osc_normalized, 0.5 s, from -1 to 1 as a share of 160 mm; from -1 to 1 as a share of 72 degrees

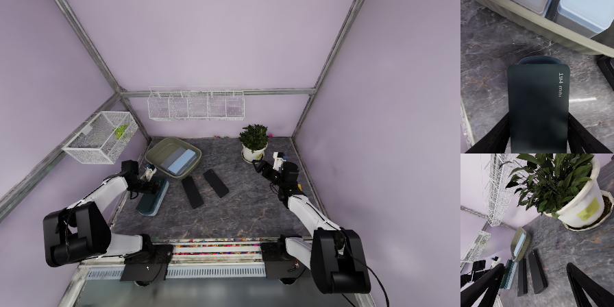R 360 -216 190, 79 55 -27, 13 -59 -80, 89. L 297 368 71, 31 -4 -95, -13 -99 0, 68. Camera -54 -63 794, 63 -1 -77, -2 -100 0

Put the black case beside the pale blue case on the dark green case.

[0.001, -0.001, 0.002, 0.000, 0.000, 0.000, -1.00, -0.007, -0.002, 0.058, 0.001, -0.022, 0.000, -1.00]
